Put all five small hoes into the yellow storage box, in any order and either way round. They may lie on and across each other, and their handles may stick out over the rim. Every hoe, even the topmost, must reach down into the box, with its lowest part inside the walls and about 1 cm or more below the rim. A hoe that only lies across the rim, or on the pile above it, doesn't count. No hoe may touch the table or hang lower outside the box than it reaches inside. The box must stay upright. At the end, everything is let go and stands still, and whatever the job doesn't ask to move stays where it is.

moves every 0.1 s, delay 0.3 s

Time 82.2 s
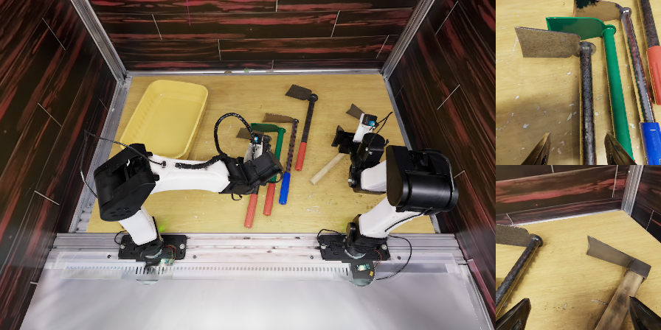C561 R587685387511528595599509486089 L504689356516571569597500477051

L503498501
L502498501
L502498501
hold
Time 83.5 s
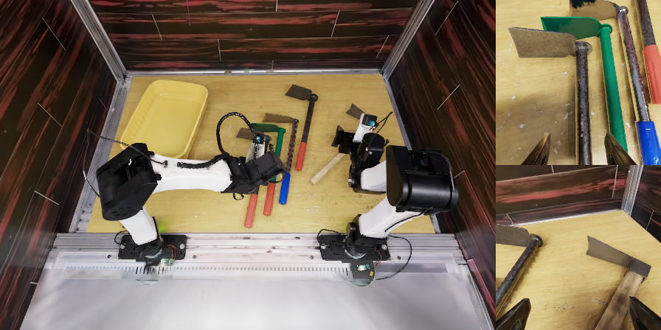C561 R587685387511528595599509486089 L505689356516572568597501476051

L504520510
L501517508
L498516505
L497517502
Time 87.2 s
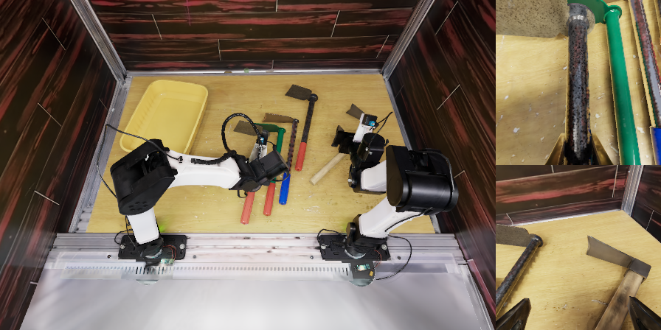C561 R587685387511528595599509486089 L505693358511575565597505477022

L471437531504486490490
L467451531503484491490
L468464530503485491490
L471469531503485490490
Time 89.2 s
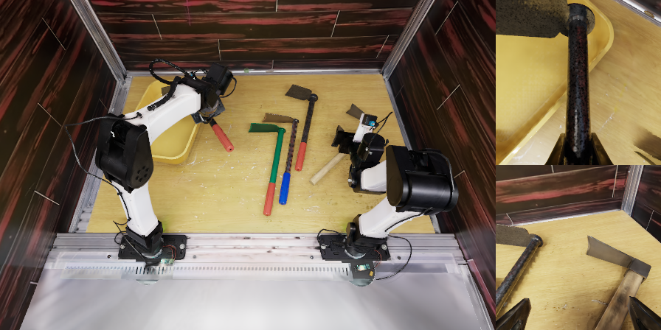C561 R587685387511528595599509486089 L461675399479583551588493547022

L471489533504486495490
L473495532504487495490
L479507525503490494490
L485515520502492494490
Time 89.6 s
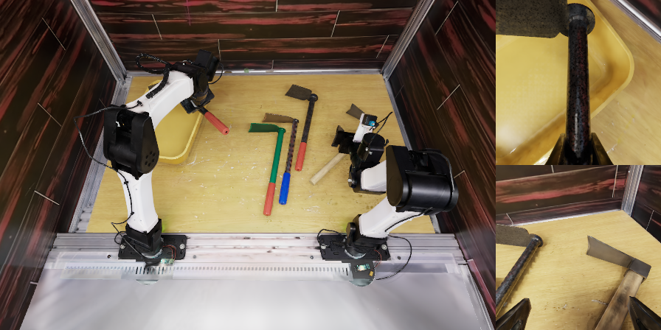C561 R587685387511528595599509486089 L450676410474585545577491563022

L493518516503496494490
L498516516505498494490
L501511515506499495490
L500507515507499496490
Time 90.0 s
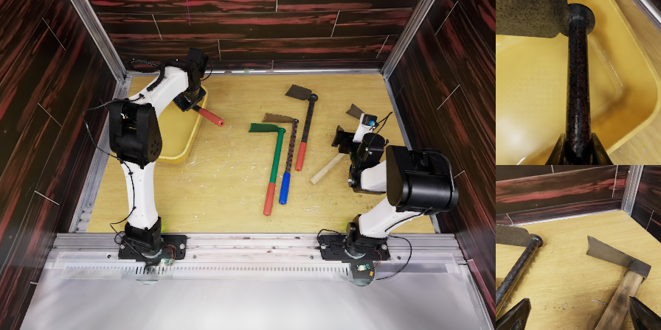C561 R587685387511528595599509486089 L442684415472589537570492571022

L498504517507499497490
L496502516507499497490
L496498516507499498490
L495496515507500499490
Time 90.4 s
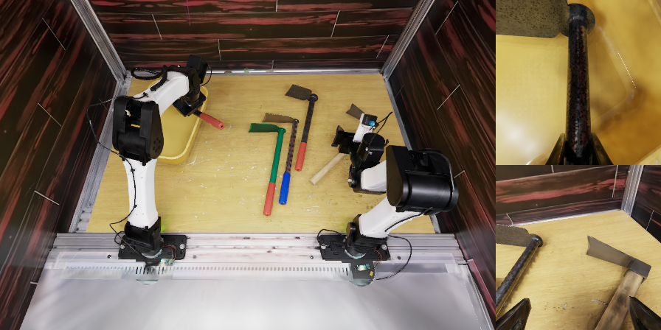C561 R587685387511528595599509486089 L442691416475591534569492572022

L495498514506500499490
L495500513505500499490
L494501513504501499490
L494502512504501499490
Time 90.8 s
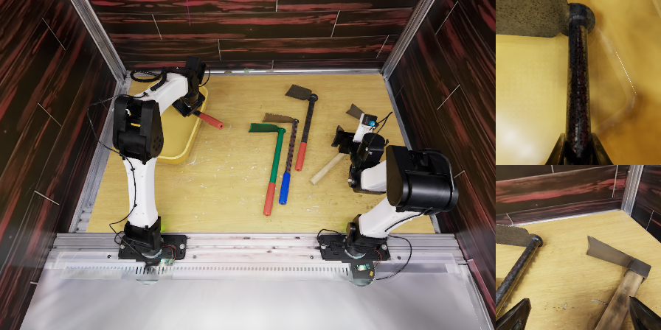C561 R587685387511528595599509486089 L441694419476590536567489573022

L496501510503501499490
L498501508
L499500507
L500500506
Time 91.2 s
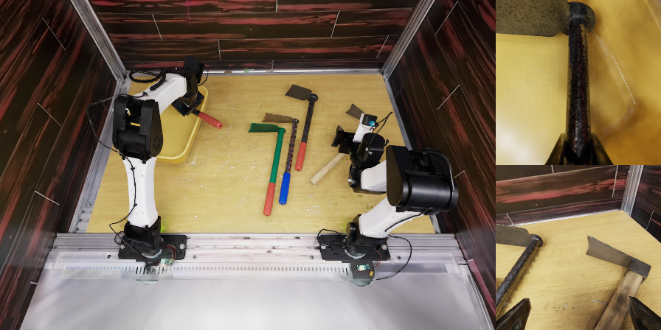C561 R587685387511528595599509486089 L439694421476589537567488573022

L500500506
L500499506
L500499506
L501499504
L502499503
L502499502
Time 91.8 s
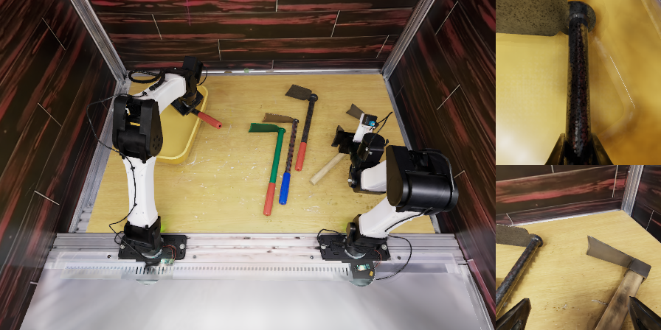C561 R587685387511528595599509486089 L439695421476589538567487573022

L502499501
L502499501
L502499501
L502499501
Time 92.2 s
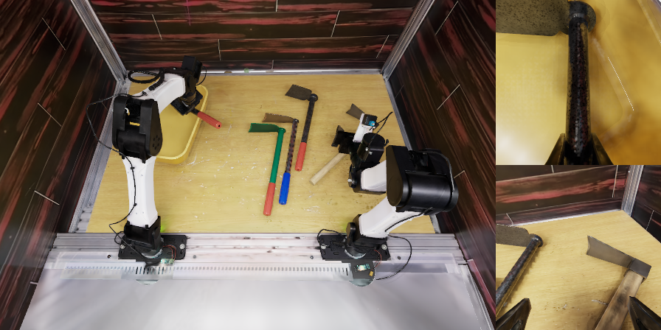C561 R587685387511528595599509486089 L438695422476589539567486573022

L502499500
L502499501
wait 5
L501499500500500500514
L500499500500500500511
L500499500500500500510
L498500499
L497501497
L497501497
L495485495
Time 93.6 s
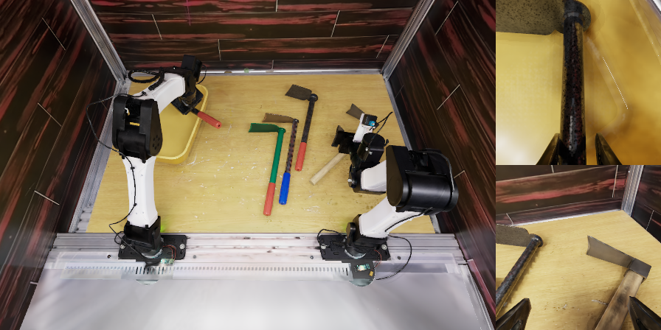C561 R587685387511528595599509486089 L439694423478589540567484572033

L494469493
L493455493
L493445491
L503448488501503502500
L512456482500506503500
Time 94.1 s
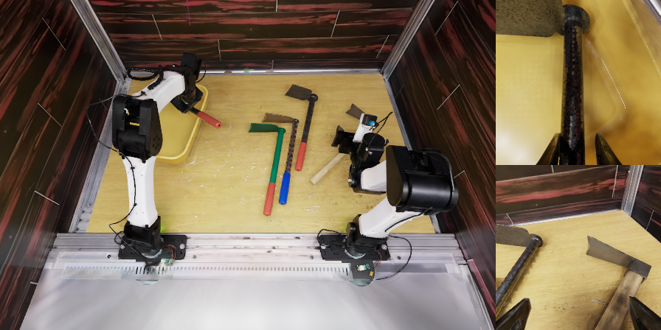C561 R587685387511528595599509486089 L439691423478589539568485572033

L524468476500509504500
L535475477501512504500
L539479478502513504500
L536485477502512505500
